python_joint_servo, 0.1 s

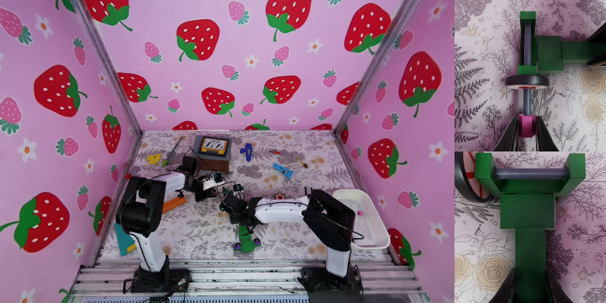R joints 61 110 64 -25 23 45, 256 13 16, 49 9 -87, 18 -98 0, 28. L joints -13 105 57 -22 36 60, 335 125 32, 11 -63 -77, -98 -18 1, 18. Camera -122 61 885, 64 0 -77, -1 -100 -1
right.servo_j([1.058, 1.922, 1.117, -0.433, 0.402, 0.791])
right.gripper.move(0.028)
left.servo_j([-0.225, 1.836, 0.995, -0.386, 0.627, 1.048])
left.gripper.move(0.018)

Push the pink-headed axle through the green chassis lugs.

right.gripper.move(0.000)
left.servo_j([-0.234, 1.843, 0.997, -0.374, 0.626, 1.042])
left.gripper.move(0.014)
